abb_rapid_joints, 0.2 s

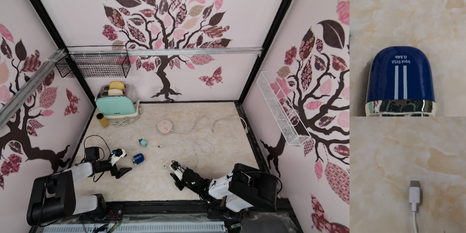R joints 62 83 8 43 11 6, 175 -45 37, 56 65 -51, 76 -65 1, 24. L joints 14 77 21 -12 55 62, 236 219 49, 39 -75 -54, -88 -47 2, 90. Camera -123 -56 869, 64 0 -77, -2 -100 -1
T_ROB_R: MoveAbsJ [61.8,82.8,8.0,43.3,11.0,5.6], vmax, fine, tool0;
T_ROB_R: g_MoveTo 24.3;
T_ROB_L: MoveAbsJ [13.6,76.9,21.1,-12.2,55.4,62.1], vmax, fine, tool0;
T_ROB_L: g_MoveTo 90.2;

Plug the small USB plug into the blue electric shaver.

T_ROB_R: MoveAbsJ [60.3,94.7,12.8,52.8,10.4,5.6], vmax, fine, tool0;
T_ROB_R: g_MoveTo 23.9;
T_ROB_L: MoveAbsJ [6.9,82.8,16.7,7.7,51.3,50.5], vmax, fine, tool0;
